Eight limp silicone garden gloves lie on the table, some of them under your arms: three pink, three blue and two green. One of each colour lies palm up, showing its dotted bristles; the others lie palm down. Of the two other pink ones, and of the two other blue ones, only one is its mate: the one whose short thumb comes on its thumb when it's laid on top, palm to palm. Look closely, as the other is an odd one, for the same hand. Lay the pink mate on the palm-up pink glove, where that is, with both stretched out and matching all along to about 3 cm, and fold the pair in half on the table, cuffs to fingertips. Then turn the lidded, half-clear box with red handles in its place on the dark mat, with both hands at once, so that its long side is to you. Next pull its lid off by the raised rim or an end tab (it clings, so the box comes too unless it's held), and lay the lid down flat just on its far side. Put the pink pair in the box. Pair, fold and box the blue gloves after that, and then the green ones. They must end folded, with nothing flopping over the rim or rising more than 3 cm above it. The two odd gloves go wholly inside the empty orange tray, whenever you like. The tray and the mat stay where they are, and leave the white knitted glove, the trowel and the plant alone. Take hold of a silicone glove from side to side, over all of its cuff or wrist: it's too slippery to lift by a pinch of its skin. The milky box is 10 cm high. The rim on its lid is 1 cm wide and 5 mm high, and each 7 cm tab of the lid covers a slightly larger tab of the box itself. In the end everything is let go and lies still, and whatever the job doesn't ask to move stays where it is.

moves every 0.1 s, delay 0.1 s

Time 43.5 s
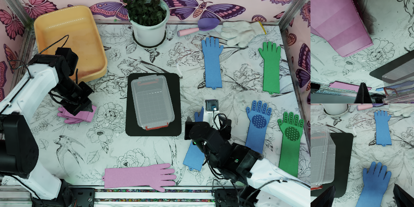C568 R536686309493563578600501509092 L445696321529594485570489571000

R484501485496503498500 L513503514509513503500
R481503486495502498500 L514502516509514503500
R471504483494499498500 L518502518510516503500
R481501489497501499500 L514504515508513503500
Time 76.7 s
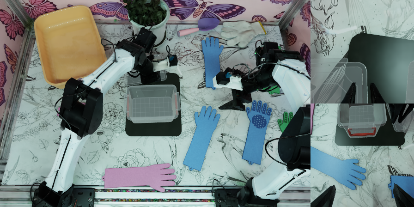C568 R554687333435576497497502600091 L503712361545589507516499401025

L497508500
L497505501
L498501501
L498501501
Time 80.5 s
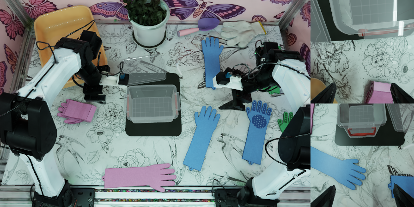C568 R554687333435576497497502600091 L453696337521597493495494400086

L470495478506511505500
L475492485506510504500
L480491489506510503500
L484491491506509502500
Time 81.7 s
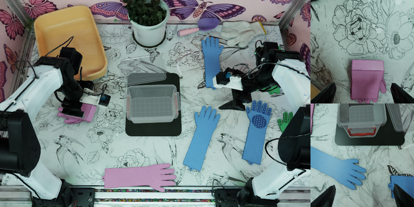C568 R554687333435576497497502600091 L436702326510599494480496402086

L496489495504504500500
L498487497504503500500
L500487498504503499500
L502486499503503499500
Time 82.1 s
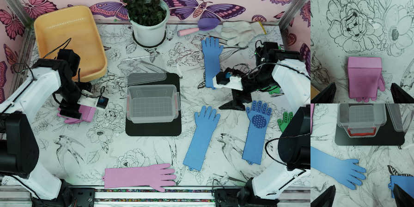C568 R554687333435576497497502600091 L434702325509599494479496402086

L502487499503502499500
L502487499503502499500
L502487498503502499500
L503488498502502499500
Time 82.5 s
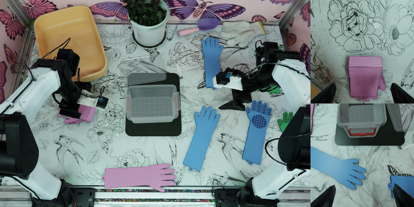C568 R554687333435576497497502600091 L434701325509600496478498402086

L502493497
L502497497
L502499498
L502499499
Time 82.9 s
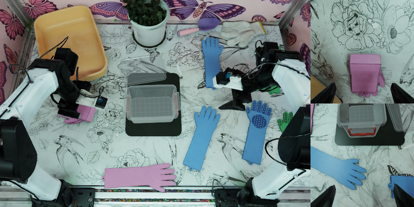C568 R554687333435576497497502600091 L434699325509600497477499403086

L502499501
L502499502
L502499502
L502500502
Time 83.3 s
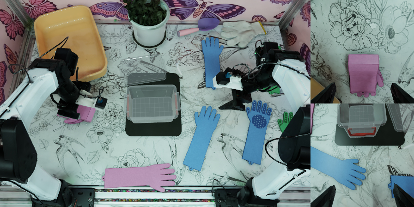C568 R554687333435576497497502600091 L434699325509600496477499403086

L501500501
L501500501
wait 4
L502510499
L503518497500501500500
L504529496
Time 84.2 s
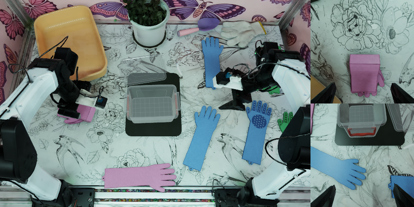C568 R554687333435576497497502600091 L434699325510600497477499403086

L504536495499502500500
L505533498
L503530501
L502525502
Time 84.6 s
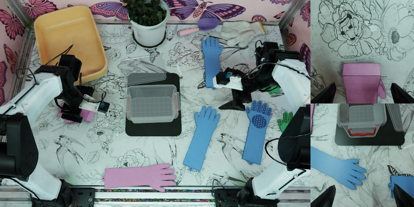C568 R554687333435576497497502600091 L435707323510599496476498403086

L502523501
L502521500
L501519498
L501518498
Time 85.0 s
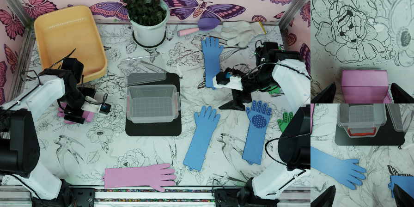C568 R554687333435576497497502600091 L435712324510599497476499403086

L501518497
L501518497
L501517496
L501514496
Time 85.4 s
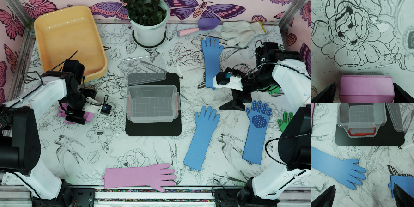C568 R554687333435576497497502600091 L435714325510599497476500403086

L501511495
L501510495
L501509494
L501509494
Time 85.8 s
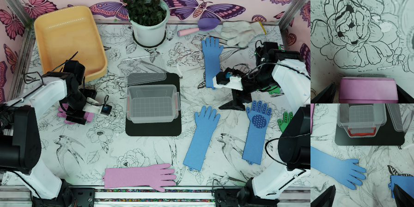C568 R554687333435576497497502600091 L435715325510600498476500403086

L501509494
L501508495
L500507496
L500507496
L500506496
L500507496
L500507496
L500507496
L500507496
L500507496
L500507496
L500507496
L500505496
L500503496
L500503496499501500464
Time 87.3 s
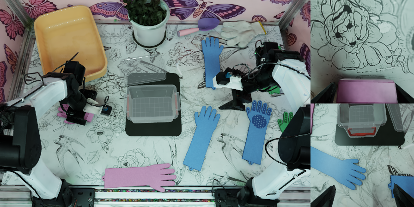C568 R554687333435576497497502600091 L435716325510599498476500403086

L500503496499501500464
L500503497499500501482
L500503497499500501488
L500503497499500501488
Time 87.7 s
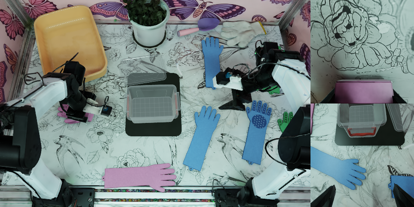C568 R554687333435576497497502600091 L435716324510599498475500403064

L500503497499500501488
L499498497
L498492497
L496476498
L494460498
L495440501
L496426503501499500490
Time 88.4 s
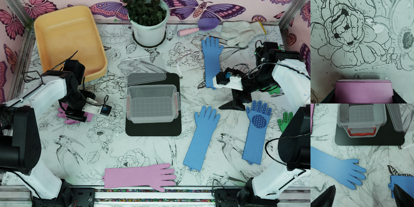C568 R554687333435576497497502600091 L435712324510599495475498403064

L506422502501498498490
L516426497499496497490
L531434492497494495490
L544439490496492494490
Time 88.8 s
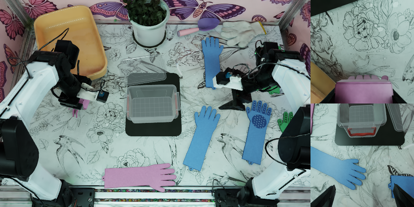C568 R554687333435576497497502600091 L439689329512599499476502403064

L552442491496489492490
L553445493497487492490
L552449495498486490490
L552451496499486489490
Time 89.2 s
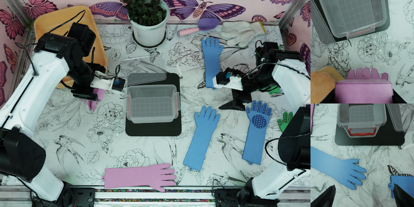C568 R554687333435576497497502600091 L455674329519598501480505402064

L551454497500486488490
L551457500501486487490
L548472501498486489490
L544485502496487492490
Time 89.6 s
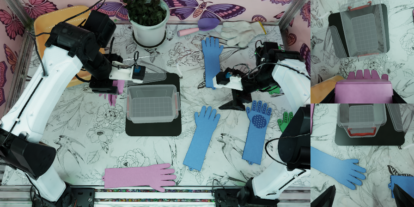C568 R554687333435576497497502600091 L473661329530595505489509401064

L535493503495489494490
L528499503496490496490
L522499504497491497490
L519498504499492497490
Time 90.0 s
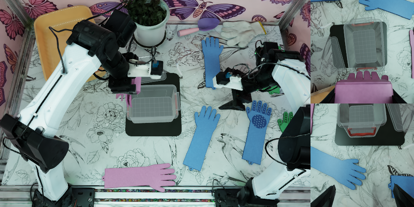C568 R554687333435576497497502600091 L485663329532595500497501400064

L517497505500494497490
L515496506500495497490
L512493508502495496490
L511493508502496496490
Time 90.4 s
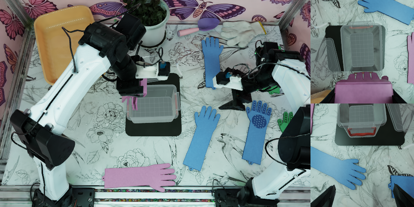C568 R554687333435576497497502600091 L489666329532595498501498400064

L510493506502496497490
L512494506502497497490
L513495506502497497490
L511493506503497496490
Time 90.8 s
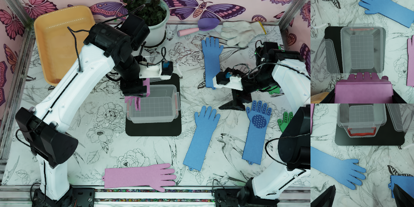C568 R554687333435576497497502600091 L491667329531595497503496400064

L508490507503497496490
L506489507504498496490
L505489507504498496490
L505489507504498496490
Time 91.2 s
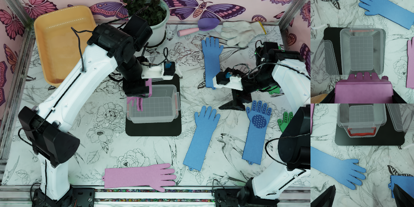C568 R554687333435576497497502600091 L492668329532595497503496400064

L505489507504498497490
L504490506503498497490
L503492504503499498490
L501497502
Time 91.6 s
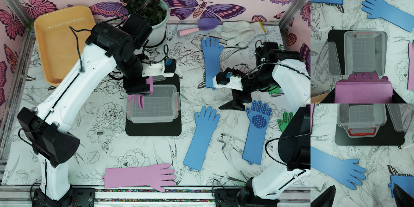C568 R554687333435576497497502600091 L493665331534594500505498400064

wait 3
L500506500500500503490
L501512501500500506490
L501525502500500512490
L501537505500500517490
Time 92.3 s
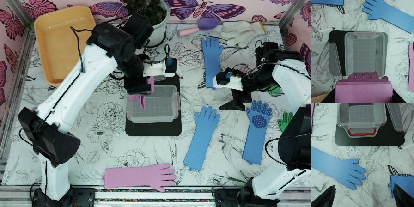C568 R554687333435576497497502600091 L494667330532595500504499400064

L498544506500500520490
L496545506500499520490
L493543506501499516490
L492541505502498511490
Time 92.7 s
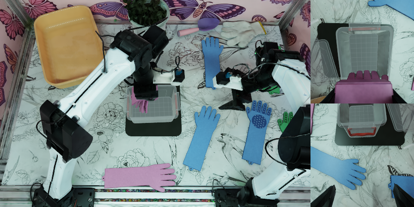C568 R554687333435576497497502600091 L496680331517599498503497400064

L491543503502498508490
L492543502502499506490
L503534503503500503490
L513526503504500502490
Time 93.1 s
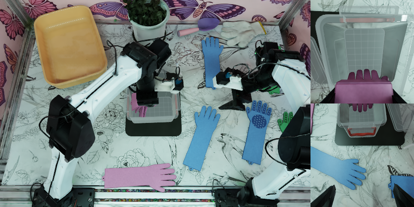C568 R554687333435576497497502600091 L495694331512599496505496400064

L521522502504500502490
L522525500502500503490
L517525500501499504490
L511520501500498504490
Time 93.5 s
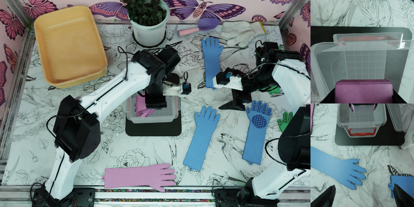C568 R554687333435576497497502600091 L505699330514599499503499400064

L506515501500498504490
L505512502501498504490
L504511500501499504490
L503511499501499504490
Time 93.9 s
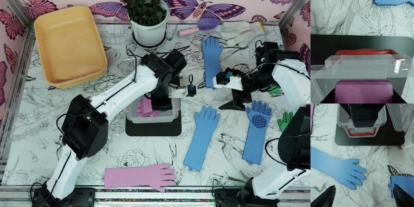C568 R554687333435576497497502600091 L508702330513599499504499400064

L502510499500499504490
L500511498500499504490
L499512497500499504490
L497512497500500504490
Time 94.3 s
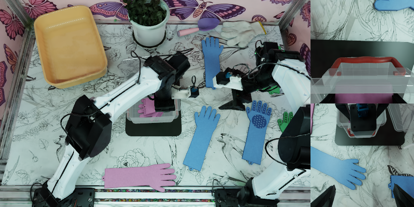C568 R554687333435576497497502600091 L510703330513599500504499400064

L495512497499500504490
L493512497499500505490
L492512497499500505514
L492512497499500505508
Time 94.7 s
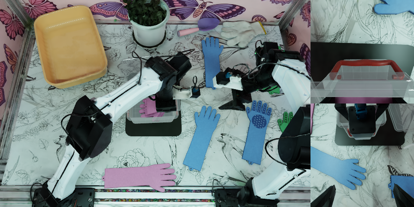C568 R554687333435576497497502600091 L511703330514599501504500400066

L492512497499500505505
L491512497498500505500
L493510497499500504500
L495507498499500503500
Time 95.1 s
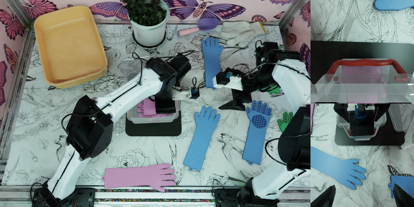C568 R554687333435576497497502600091 L510705330512599500504500400072

L497503499
hold
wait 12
L500495501
L500491501500500499500
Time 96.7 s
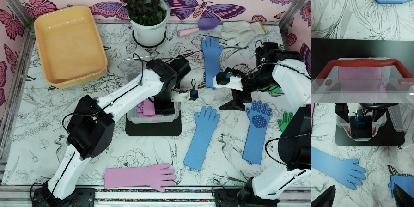C568 R554687333435576497497502600091 L509706329510599500504499400072

L500480500500500497500
L498472499500500496500
L496462496499500495500
L496451494499500494500
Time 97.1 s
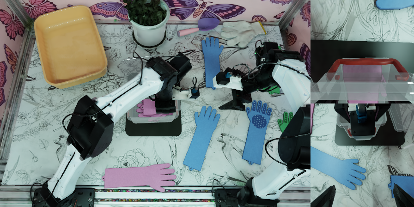C568 R554687333435576497497502600091 L510704330511599501504500400072

L490445490499500493500
L483443487500500494500
L472450479500500496500
L464462472
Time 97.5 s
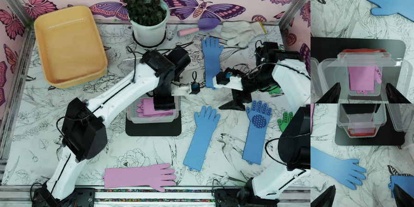C568 R554687333435576497497502600091 L508690329516599503505502400072

L468477473
L471484472498500501500
L472488470
L474490471499500501500
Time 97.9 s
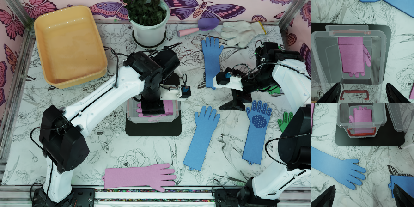C568 R554687333435576497497502600091 L499687321513599500505499400072

L478491468501500500500
L482493466502500500500
L483498465501499501500
L488500462502499501515
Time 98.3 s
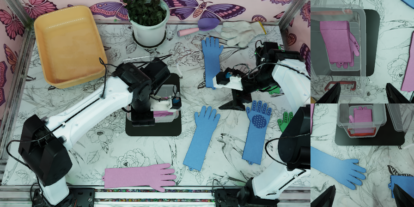C568 R554687333435576497497502600091 L491687311510599498505498400072

L489503461502498501515
L489505460502498501509
L489505460502498501500
L489506460502497501500
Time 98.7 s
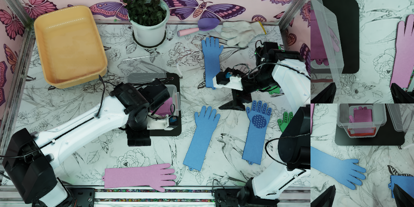C568 R554687333435576497497502600091 L488690298506600498503497400086

L488507460502497501500
L488507459502496501500
L487508460502496501500
L488507463502496501500
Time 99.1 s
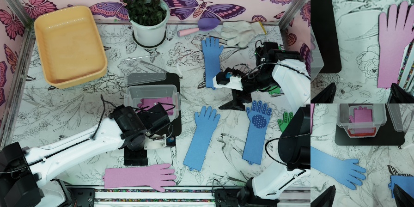C568 R554687333435576497497502600091 L485694283503600498502498400086

L490504474502496500500
L492503479502495500500
L492503481502496499500
L491504480501496500500
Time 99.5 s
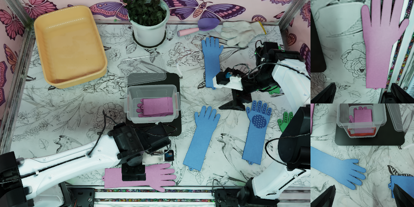C568 R554687333435576497497502600091 L484696274501600499504499400086

L491503482501497500500
L492502486501497500500
L492501489501497499500
L492501490
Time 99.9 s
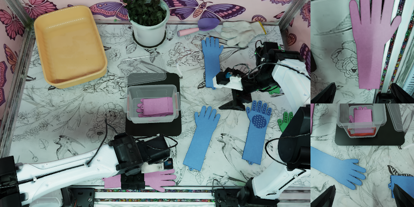C568 R554687333435576497497502600091 L483697269500600499505499400086

L492501491
L492501490501498500500
L492501490
L492500492
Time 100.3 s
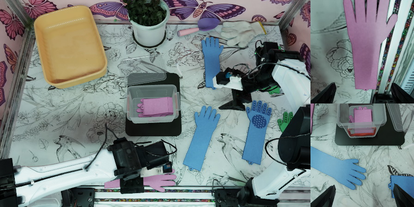C568 R554687333435576497497502600091 L482698267500600499505499400086

L492500495
L492499498
L493499498
L493499498
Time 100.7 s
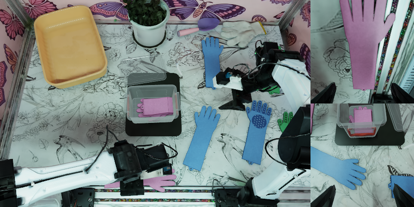C568 R554687333435576497497502600091 L482698266500600499506499400086

L493499498
L494498498
L497499499
L498500499
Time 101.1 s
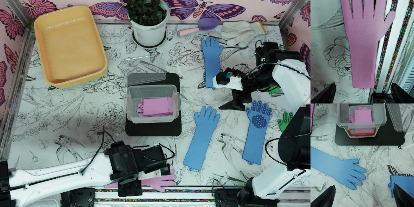C568 R554687333435576497497502600091 L481698266501600500507500400086

L498501500
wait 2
L499509500
L499517500
L499527500
